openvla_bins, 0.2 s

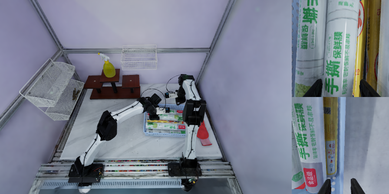R 249 43 951, -6 64 77, 5 -77 64, 27. L 90 142 915, 43 45 78, -2 87 -49, 56. Camera 884, -1 -63 -78

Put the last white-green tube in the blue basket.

128 128 128 128 128 128 74 128 128 128 128 127 128 177
